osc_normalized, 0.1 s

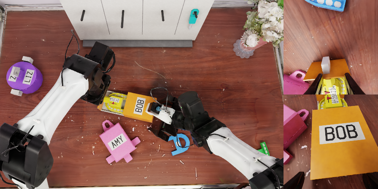R 284 -58 36, 25 69 -68, 93 -37 -3, 95. L 363 138 64, 0 -1 -100, 93 -38 0, 36. Camera 159 2 859, 24 -1 -97, -2 -100 1

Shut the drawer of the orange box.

[0.001, 0.002, -0.004, 0.000, 0.000, 0.000, -1.00, -0.003, 0.000, -0.005, 0.000, 0.000, 0.000, 0.25]
